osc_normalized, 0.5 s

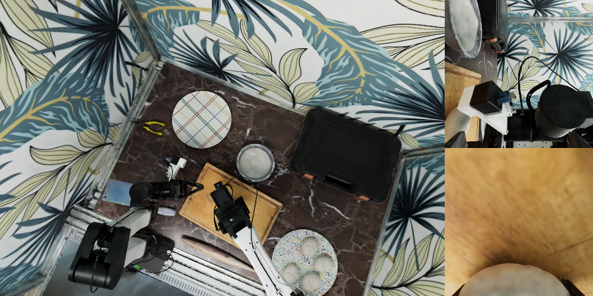R 247 64 40, -1 0 -100, 78 -63 -1, 68. L 279 204 152, 47 -88 0, 0 0 100, 84. Camera 331 141 909, 14 6 -99, 42 -91 0

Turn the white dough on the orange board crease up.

[0.004, -0.028, 0.262, 0.479, -0.227, 0.143, -0.30, 0.000, 0.000, 0.000, 0.000, 0.000, 0.000, -0.85]
